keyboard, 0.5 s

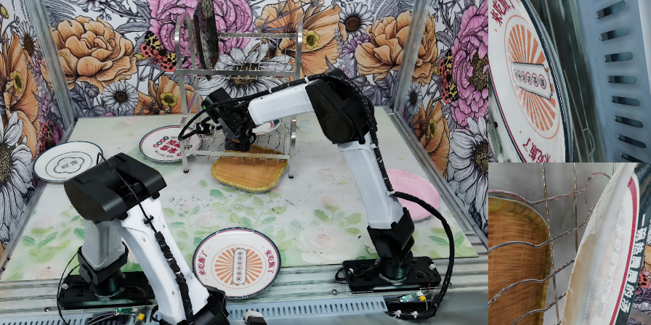R -13 647 982, 8 61 79, 10 -79 61, 7. L -62 726 496, 23 58 78, -18 81 -56, 27. Camera 763, -1 61 80, 100 1 0

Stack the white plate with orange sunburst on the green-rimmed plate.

R> f5 s1 z15 L> d6 f8 w32 i1 j1 x3
